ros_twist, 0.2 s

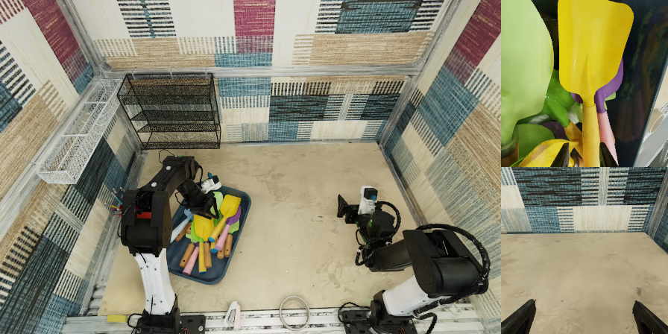R 368 -306 108, 98 1 -18, 0 -100 -4, 94. L 329 194 78, -23 -47 -85, -31 -79 52, 29. Camera -116 64 876, 64 -1 -77, -3 -100 -1

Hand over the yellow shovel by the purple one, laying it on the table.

right_twist: {linear: {x: 0.000, y: 0.000, z: 0.000}, angular: {x: 0.00, y: 0.00, z: 0.00}}
right_gripper: {position: 0.094}
left_twist: {linear: {x: -0.004, y: -0.008, z: -0.026}, angular: {x: -0.01, y: 0.00, z: 0.02}}
left_gripper: {position: 0.029}
